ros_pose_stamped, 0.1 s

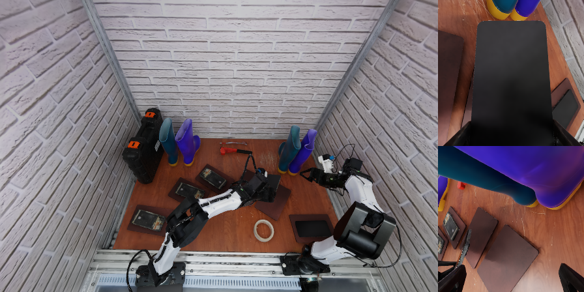R 343 -400 171, 59 44 -68, -1 -84 -55, 93. L 292 -192 119, 31 -69 -66, -45 -71 54, 73. Camera -78 74 936, 64 -4 -77, -6 -100 1
right_pose: {position: {x: 0.3433, y: -0.3998, z: 0.1711}, orientation: {x: -0.912, y: 0.094, z: -0.296, w: 0.269}}
right_gripper: {position: 0.0925}
left_pose: {position: {x: 0.2924, y: -0.1921, z: 0.1189}, orientation: {x: 0.895, y: -0.164, z: 0.233, w: 0.342}}
left_gripper: {position: 0.0733}

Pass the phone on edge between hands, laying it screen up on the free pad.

right_pose: {position: {x: 0.3349, y: -0.4096, z: 0.1618}, orientation: {x: -0.927, y: 0.073, z: -0.267, w: 0.254}}
right_gripper: {position: 0.0938}
left_pose: {position: {x: 0.2881, y: -0.2016, z: 0.0910}, orientation: {x: 0.912, y: -0.224, z: 0.256, w: 0.228}}
left_gripper: {position: 0.0604}
